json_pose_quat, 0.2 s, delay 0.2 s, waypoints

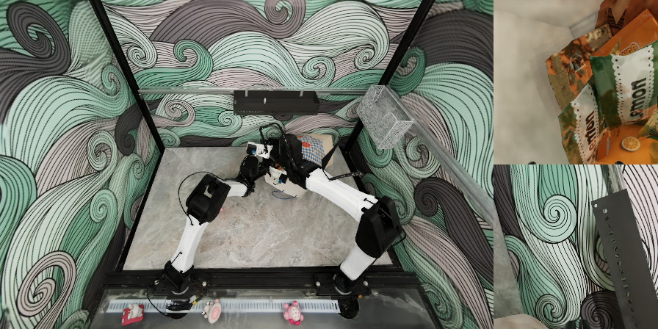R 449 -10 334, 87 45 -21, 35 -25 90, 4. L 485 -105 208, 57 -81 10, 8 -7 -99, 45. Camera -153 60 887, 65 0 -76, 0 -100 0
{"right": {"position": [0.449, -0.010, 0.334], "rotation": [0.213, 0.527, 0.574, 0.590], "gripper": 0.004}, "left": {"position": [0.485, -0.105, 0.208], "rotation": [0.233, -0.193, 0.642, -0.704], "gripper": 0.045}}

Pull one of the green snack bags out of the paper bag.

{"right": {"rotation": [0.213, 0.525, 0.574, 0.592], "gripper": 0.000}, "left": {"position": [0.487, -0.108, 0.206], "rotation": [0.232, -0.193, 0.645, -0.702], "gripper": 0.044}}
